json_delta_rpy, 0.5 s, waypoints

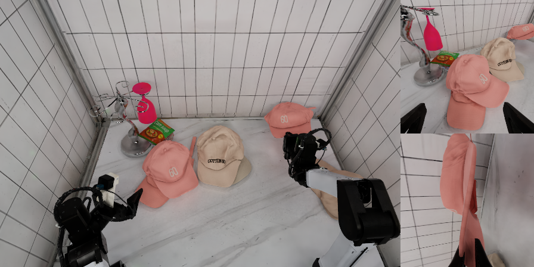R 506 -301 157, 94 -7 -32, -33 -11 -94, 10. L 249 292 226, 88 -39 -25, -40 -91 1, 91. Camera -96 61 903, 64 0 -77, -1 -100 0

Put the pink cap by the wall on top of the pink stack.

{"right": {"position": {"x": -49.2, "y": 100.4, "z": 90.0}, "rotation": {"roll": 4.5, "pitch": -6.3, "yaw": 20.7}, "grip": 0.00}, "left": {"rotation": {"roll": 0.0, "pitch": 0.0, "yaw": -0.4}, "grip": 0.98}}
